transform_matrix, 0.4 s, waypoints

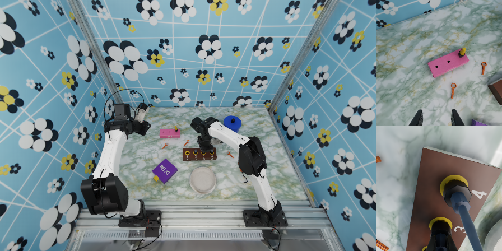R 347 -27 67, 0 0 -100, -96 -26 0, 11. L 398 288 247, 64 -30 -71, -43 -90 0, 29. Camera -116 65 884, 62 0 -78, 0 -100 -1
right matrix: 0.263 -0.965 0.002 0.347 -0.965 -0.263 0.000 -0.027 0.000 -0.002 -1.000 0.067; gripper: 0.011
left matrix: 0.640 -0.428 0.638 0.398 -0.300 -0.904 -0.305 0.288 0.707 0.004 -0.707 0.247; gripper: 0.029

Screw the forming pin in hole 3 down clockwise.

right matrix: 0.301 -0.953 -0.003 0.347 -0.953 -0.301 0.006 -0.026 -0.007 0.001 -1.000 0.067; gripper: 0.028
left matrix: 0.640 -0.428 0.638 0.398 -0.300 -0.904 -0.305 0.287 0.707 0.004 -0.707 0.247; gripper: 0.030
